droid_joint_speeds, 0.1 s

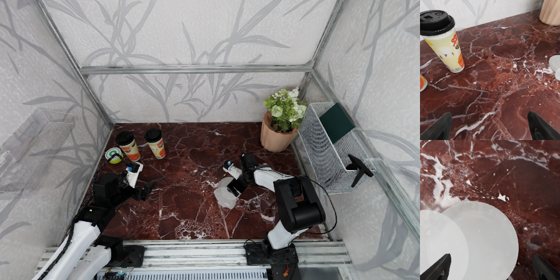R joints 13 93 44 -20 -15 -33, 305 -191 28, 28 32 -90, 75 -66 -1, 94. L joints -10 41 24 -13 17 10, 261 207 171, 76 -43 -48, -50 -87 0, 86. Camera -124 -66 894, 63 0 -77, -2 -100 -1

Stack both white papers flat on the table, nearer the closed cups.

[0.01, 0.05, -0.05, 0.11, 0.00, 0.00, 0.00, 0.00, 0.00, 0.00, 0.00, 0.00, 0.00, 0.08]
